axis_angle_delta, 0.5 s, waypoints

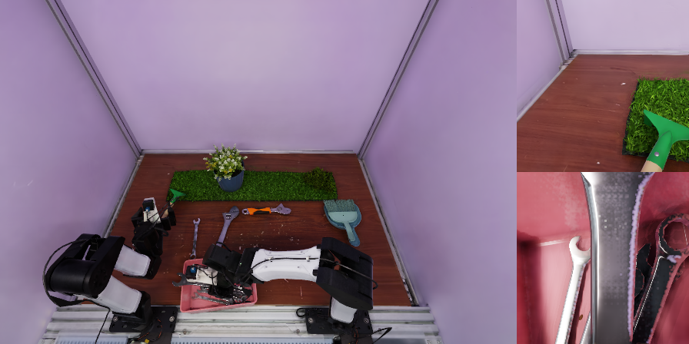R 85 90 64, -4 51 -86, 100 -2 -6, 34. L 344 335 115, 95 28 -14, 27 -96 -12, 93. Camera -132 -65 886, 65 1 -76, 1 -100 -1

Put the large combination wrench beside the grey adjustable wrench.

right position: 0.2 0.5 0.2; rotation: 0.81 -0.40 -0.44 0.5
left position: 0.0 0.0 0.0; rotation: -0.08 -1.00 -0.01 0.1
